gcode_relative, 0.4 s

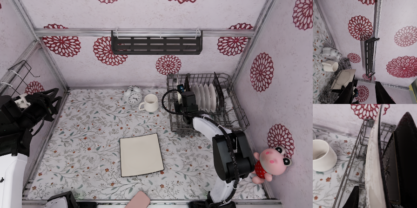R 496 -194 163, 83 10 -55, 21 -97 14, 27. L 329 317 409, 95 -25 -19, 19 -4 98, 36. Camera -112 -56 896, 63 0 -78, 0 -100 0

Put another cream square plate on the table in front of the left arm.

T1 G91 G1 X-0.5 Y-0.6 Z0.0 A-0.2 B-0.1 C-0.1 S27.9
